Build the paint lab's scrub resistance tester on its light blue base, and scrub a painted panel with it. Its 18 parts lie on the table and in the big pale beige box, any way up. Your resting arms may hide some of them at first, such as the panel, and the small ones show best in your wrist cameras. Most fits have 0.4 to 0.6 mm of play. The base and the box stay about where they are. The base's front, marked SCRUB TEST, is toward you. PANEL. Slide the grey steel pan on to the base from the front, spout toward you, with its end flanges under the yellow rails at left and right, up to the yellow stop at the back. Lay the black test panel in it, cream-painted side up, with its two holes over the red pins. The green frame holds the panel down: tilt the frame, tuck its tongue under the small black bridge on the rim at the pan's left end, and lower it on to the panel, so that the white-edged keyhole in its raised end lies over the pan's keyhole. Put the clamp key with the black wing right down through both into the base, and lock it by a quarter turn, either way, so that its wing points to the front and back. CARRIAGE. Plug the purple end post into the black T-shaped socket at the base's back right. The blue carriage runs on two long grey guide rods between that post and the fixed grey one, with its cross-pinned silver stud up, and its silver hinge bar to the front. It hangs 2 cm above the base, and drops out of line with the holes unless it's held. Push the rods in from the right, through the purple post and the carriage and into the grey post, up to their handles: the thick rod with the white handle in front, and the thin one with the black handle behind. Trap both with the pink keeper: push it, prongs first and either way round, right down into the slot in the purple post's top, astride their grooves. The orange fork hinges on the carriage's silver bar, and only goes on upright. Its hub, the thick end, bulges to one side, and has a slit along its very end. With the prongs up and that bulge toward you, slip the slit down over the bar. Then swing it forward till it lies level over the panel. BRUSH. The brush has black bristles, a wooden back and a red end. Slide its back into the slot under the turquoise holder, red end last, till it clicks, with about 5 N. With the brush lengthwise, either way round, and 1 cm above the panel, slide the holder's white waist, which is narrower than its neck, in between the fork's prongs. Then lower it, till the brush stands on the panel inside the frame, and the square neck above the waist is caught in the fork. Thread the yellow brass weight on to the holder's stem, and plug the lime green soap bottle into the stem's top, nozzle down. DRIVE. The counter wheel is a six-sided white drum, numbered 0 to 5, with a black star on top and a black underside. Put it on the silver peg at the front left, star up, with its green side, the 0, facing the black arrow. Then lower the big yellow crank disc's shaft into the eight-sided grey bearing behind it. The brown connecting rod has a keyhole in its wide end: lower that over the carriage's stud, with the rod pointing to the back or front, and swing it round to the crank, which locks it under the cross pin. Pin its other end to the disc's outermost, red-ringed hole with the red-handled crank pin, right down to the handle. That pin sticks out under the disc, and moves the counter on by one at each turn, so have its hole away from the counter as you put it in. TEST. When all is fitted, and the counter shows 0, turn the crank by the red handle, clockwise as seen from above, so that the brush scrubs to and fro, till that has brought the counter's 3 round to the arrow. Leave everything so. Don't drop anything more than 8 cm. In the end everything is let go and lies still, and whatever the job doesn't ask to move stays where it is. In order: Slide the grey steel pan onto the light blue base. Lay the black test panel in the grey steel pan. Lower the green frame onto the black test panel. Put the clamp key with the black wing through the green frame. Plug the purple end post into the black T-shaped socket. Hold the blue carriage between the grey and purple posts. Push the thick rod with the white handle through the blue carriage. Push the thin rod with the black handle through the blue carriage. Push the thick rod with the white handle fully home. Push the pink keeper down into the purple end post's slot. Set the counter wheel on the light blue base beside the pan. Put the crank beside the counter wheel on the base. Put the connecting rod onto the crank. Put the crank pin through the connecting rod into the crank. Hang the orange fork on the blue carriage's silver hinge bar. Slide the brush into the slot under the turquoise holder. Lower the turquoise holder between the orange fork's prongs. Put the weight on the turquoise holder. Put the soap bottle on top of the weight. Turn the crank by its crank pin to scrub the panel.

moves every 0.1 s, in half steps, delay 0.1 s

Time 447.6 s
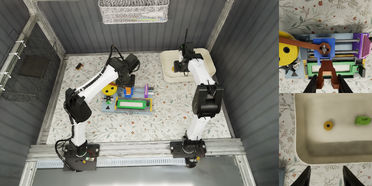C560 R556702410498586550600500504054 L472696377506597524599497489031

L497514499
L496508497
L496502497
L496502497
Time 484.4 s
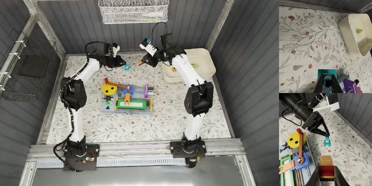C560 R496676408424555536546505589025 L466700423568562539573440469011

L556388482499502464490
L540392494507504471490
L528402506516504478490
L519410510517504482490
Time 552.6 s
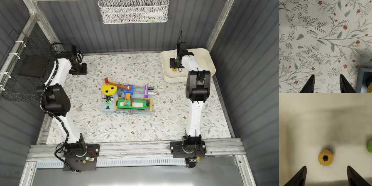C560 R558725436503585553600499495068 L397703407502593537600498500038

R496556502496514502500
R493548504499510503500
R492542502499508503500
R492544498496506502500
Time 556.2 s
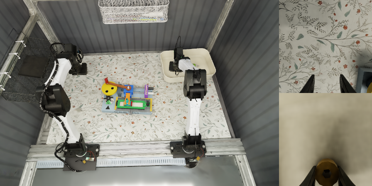C560 R557736435506587549599500488036 L397703407502593537600498500038

R407352423504458503490
R390336430514452504490
R386338431516452505490
R386354427516454505490
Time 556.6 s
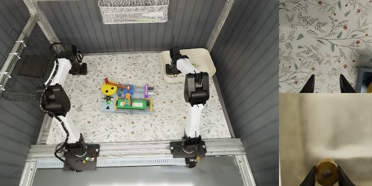C560 R545723420500591542600498505036 L397703407502593537600498500038

R387370424514456506490
R385382421515456508490
R384386419516456509490
R382390418516456509490
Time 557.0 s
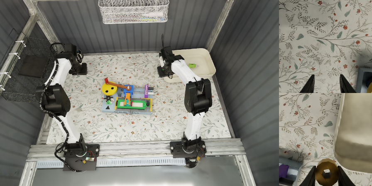C560 R528710405490591541596498528036 L397703407502593537600498500038

R378392420517456511490
R374402417518456513490
R372412414516456514490
R372420412516454514490
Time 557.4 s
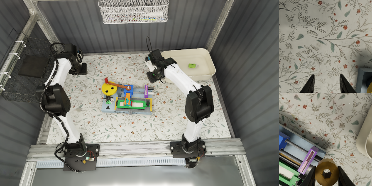C560 R509702391481590539587498549036 L397703407502593537600498500038

R368426414517454516490
R363432417518454517490
R359436419518452522490
R361450422518454522490
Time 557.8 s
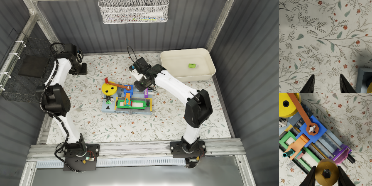C560 R489699375471590533573498569036 L397703407502593537600498500038

R362464428517456523490
R402482457513470520490
R439500483509484518490
R468498504508494514490
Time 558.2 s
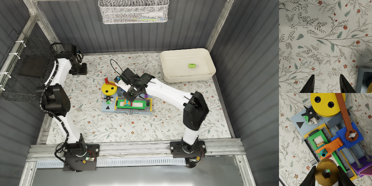C560 R474701360463589527556498583036 L397703407502593537600498500038

R474486516508498516490
R470466520512498518490
R469460523512498518490
R470456520512498518490
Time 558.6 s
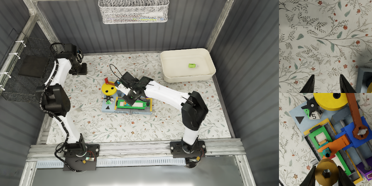C560 R474706359465590525556498583036 L397703407502593537600498500038

R470456520512498518490
R470456520512498518490
R470456520512498518490
R474458519511498517490
R478462514508498514490
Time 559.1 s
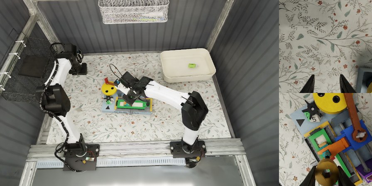C560 R473705360463589527555498583036 L397703407502593537600498500038

R483466511507498512490
R488472507505500509490
R496484500
R501490497
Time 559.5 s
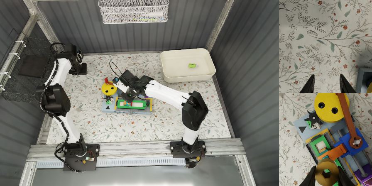C560 R470702362458586529555498583036 L397703407502593537600498500038

R501492497
R501492497
R501496497
hold
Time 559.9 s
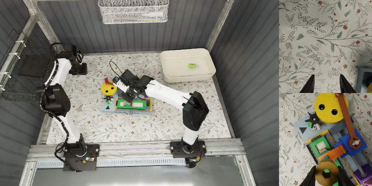C560 R470701362458586530555498583036 L397703407502593537600498500038

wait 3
R502512499498500501490
R504524498496500502490
R504524498
R504532498
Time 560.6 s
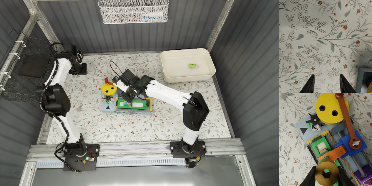C560 R470701362456585529555499584036 L397703407502593537600498500038

R504536498
R504538498
R504540498
R504538498
